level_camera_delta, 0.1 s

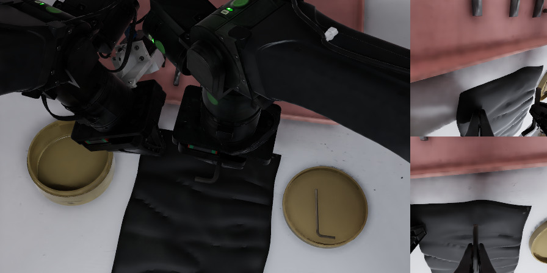R 36 657 295, -3 100 0, 97 3 -23, 4. L -41 683 319, 51 85 -10, 84 -52 -15, 0. Camera 701, 2 90 44, 100 -3 0

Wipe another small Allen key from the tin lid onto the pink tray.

R493491503499492503496 L496504498499500503500
